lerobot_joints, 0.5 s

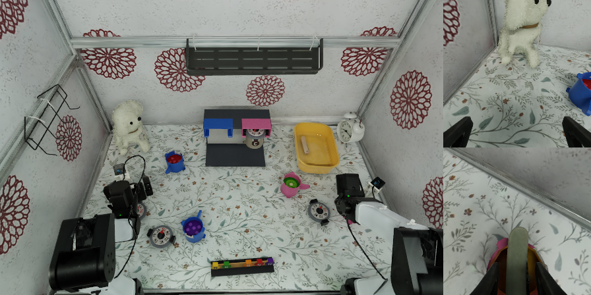R joints -4 82 36 -19 34 46, 294 -414 74, 38 -59 -71, -84 -54 0, 42. L joints 8 91 23 45 -7 -3, 389 378 104, 90 23 -36, 26 -97 2, 95. Camera -124 62 897, 64 -1 -77, -2 -100 0
{"right_j1.pos": -3.7, "right_j2.pos": 82.2, "right_j3.pos": 36.1, "right_j4.pos": -18.9, "right_j5.pos": 34.1, "right_j6.pos": 45.8, "right_grip.pos": 44, "left_j1.pos": 7.7, "left_j2.pos": 90.9, "left_j3.pos": 23.4, "left_j4.pos": 45.2, "left_j5.pos": -7.1, "left_j6.pos": -2.7, "left_grip.pos": 99}

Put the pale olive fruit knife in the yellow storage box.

{"right_j1.pos": -3.7, "right_j2.pos": 81.7, "right_j3.pos": 36.7, "right_j4.pos": -20.0, "right_j5.pos": 34.0, "right_j6.pos": 45.7, "right_grip.pos": 0, "left_j1.pos": 7.7, "left_j2.pos": 90.9, "left_j3.pos": 23.4, "left_j4.pos": 45.2, "left_j5.pos": -7.1, "left_j6.pos": -2.7, "left_grip.pos": 99}
